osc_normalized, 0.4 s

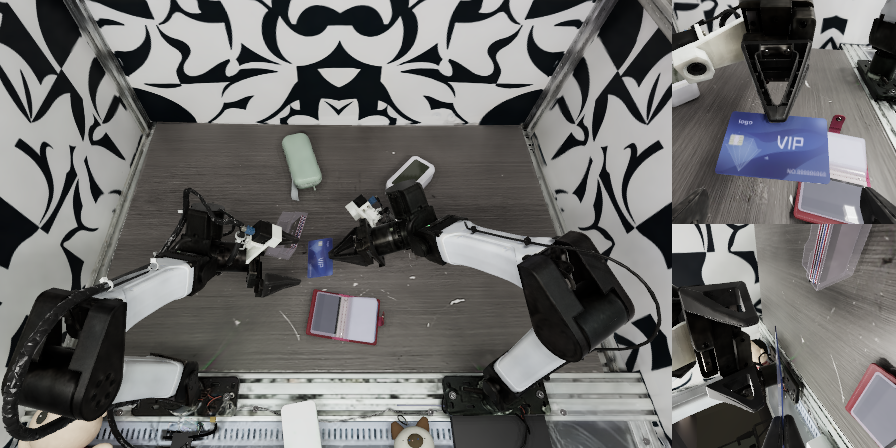R 251 12 140, -10 91 -40, 0 -40 -92, 0. L 237 97 139, 7 -96 -28, -99 -9 5, 90. Camera -93 18 839, 51 -1 -86, 0 -100 1

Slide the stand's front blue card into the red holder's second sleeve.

[0.005, 0.001, 0.008, 0.005, -0.005, 0.003, 1.00, -0.002, 0.001, 0.001, -0.001, -0.001, 0.004, -1.00]
